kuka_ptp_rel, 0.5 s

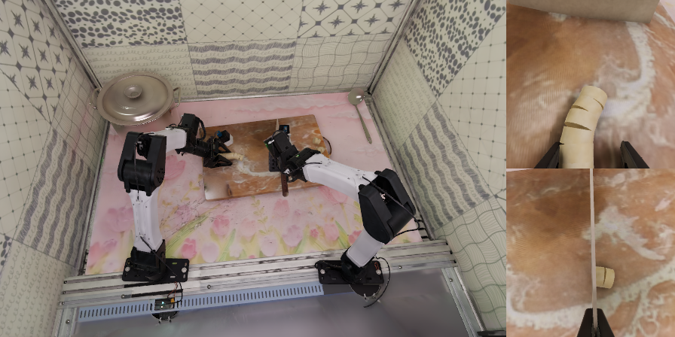R joints 40 95 64 -25 24 30, 354 -92 105, 63 2 -77, 4 -100 1, 3. L joints -10 123 77 -29 53 65, 397 99 36, 3 -83 -56, -99 -8 7, 47. Camera -185 20 944, 51 -1 -86, 1 -100 2

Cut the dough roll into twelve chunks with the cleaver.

R: PTP_REL {A1 -10.04, A2 -6.68, A3 -6.63, A4 2.65, A5 -8.14, A6 -10.56}
R: GRIP(0.0)
L: PTP_REL {A1 -0.68, A2 3.30, A3 6.10, A4 -8.15, A5 0.86, A6 6.09}
L: GRIP(45.6)
